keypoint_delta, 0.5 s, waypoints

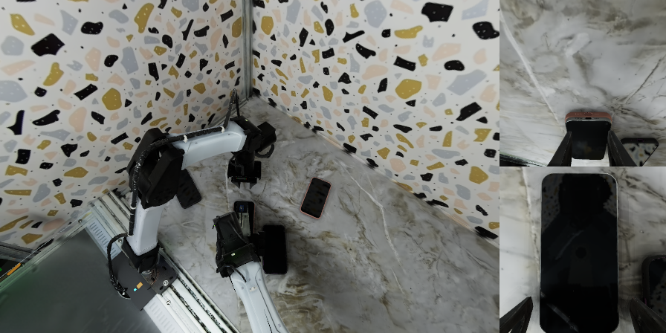R -23 744 184, 3 89 45, 100 -1 -5, 92. L -16 700 348, -1 99 -16, 100 1 -4, 31. Camera 769, 0 86 51, 100 0 0

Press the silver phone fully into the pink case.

R521440459493500502503500502 L498502482496500500504500500
